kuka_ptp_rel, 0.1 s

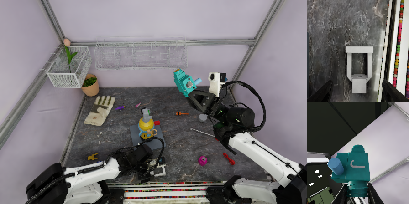R joints 30 70 55 64 -42 79, 218 -54 521, 10 82 56, 78 29 -56, 33. L joints -57 66 27 -21 8 22, 114 66 59, 11 -51 -85, -99 -16 -4, 76. Camera -110 67 878, 63 -2 -77, -2 -100 0

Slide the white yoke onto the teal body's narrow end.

R: GRIP(0.0)
L: PTP_REL {A1 -0.04, A2 0.00, A3 -0.05, A4 0.13, A5 -0.15, A6 -0.06}
L: GRIP(75.9)
